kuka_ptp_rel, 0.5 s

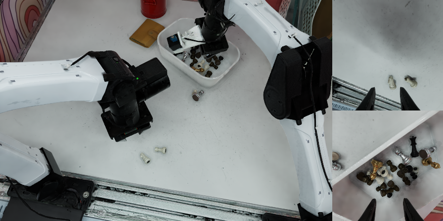R joints 33 141 135 -71 1 -81, 441 -15 92, 20 9 -98, 89 39 22, 38. L joints -47 81 51 -58 0 -82, 155 135 77, 1 -2 -100, 58 -81 2, 37. Camera -121 3 717, 48 8 -87, 17 -98 1

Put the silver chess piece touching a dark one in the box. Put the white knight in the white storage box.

R: PTP_REL {A1 3.81, A2 -7.11, A3 -9.06, A4 -2.32, A5 0.57, A6 -8.36}
R: GRIP(39.2)
L: PTP_REL {A1 -6.50, A2 1.78, A3 0.30, A4 1.38, A5 -0.05, A6 -10.91}
L: GRIP(37.0)
